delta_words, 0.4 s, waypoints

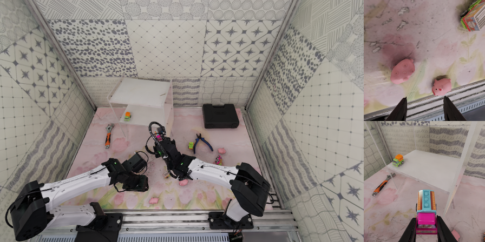R -106 678 438, -41 33 85, 91 5 42, 28. L -189 822 248, 26 97 0, 96 -26 -12, 49. Camera 903, 0 77 63, 100 -1 0

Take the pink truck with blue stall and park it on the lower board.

R left 33 up 32 away 51 tipnear 2 cw 23 tipleft 5 close 11 L right 93 down 15 away 4 tipaway 24 cw 30 tipright 12 open 1
